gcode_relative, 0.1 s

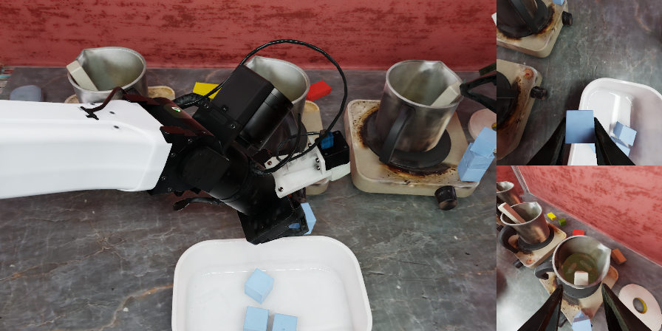R 439 -312 204, 66 54 -53, 65 -75 5, 47. L 256 -42 120, 18 -59 -79, -96 -27 -1, 29. Camera -85 29 599, 67 -2 -74, 0 -100 2

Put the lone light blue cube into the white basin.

T1 G91 G1 X0.0 Y0.0 Z0.0 A0.0 B0.0 C0.0 S48.0
T2 G91 G1 X-10.5 Y-7.9 Z-4.2 A0.5 B0.0 C-1.9 S14.0
